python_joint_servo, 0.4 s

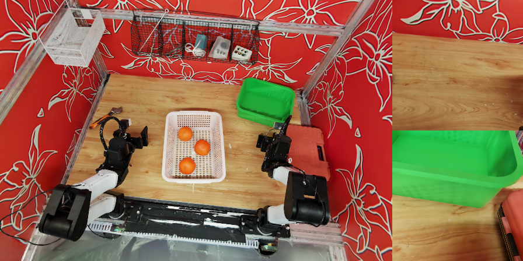R joints -3 84 25 30 6 -2, 378 -341 88, 87 -15 -47, -12 -99 9, 92. L joints -8 62 9 40 -7 -6, 325 279 137, 97 -1 -23, 1 -100 8, 89. Camera -154 -16 971, 51 3 -86, 10 -100 2
right.servo_j([-0.049, 1.468, 0.432, 0.518, 0.110, -0.043])
right.gripper.move(0.092)
left.servo_j([-0.133, 1.085, 0.156, 0.694, -0.116, -0.104])
left.gripper.move(0.089)

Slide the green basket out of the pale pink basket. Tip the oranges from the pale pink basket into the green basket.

right.servo_j([-0.163, 1.581, 0.822, 0.074, 0.006, 0.052])
right.gripper.move(0.075)
left.servo_j([-0.157, 0.999, 0.416, 0.003, 0.040, -0.248])
left.gripper.move(0.065)
